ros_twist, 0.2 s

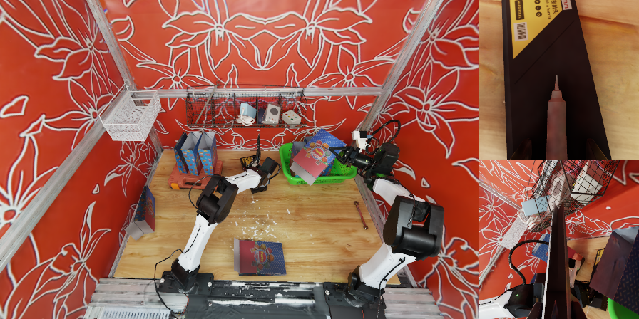R 457 -254 289, 53 85 -1, 48 -32 -82, 24. L 489 48 39, 63 11 -77, 17 -99 0, 41. Camera -151 72 881, 67 6 -74, 7 -100 -2

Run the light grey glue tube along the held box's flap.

right_twist: {linear: {x: 0.000, y: 0.000, z: 0.000}, angular: {x: 0.00, y: 0.00, z: 0.00}}
right_gripper: {position: 0.020}
left_twist: {linear: {x: 0.002, y: -0.001, z: -0.001}, angular: {x: -0.02, y: -0.01, z: 0.00}}
left_gripper: {position: 0.032}
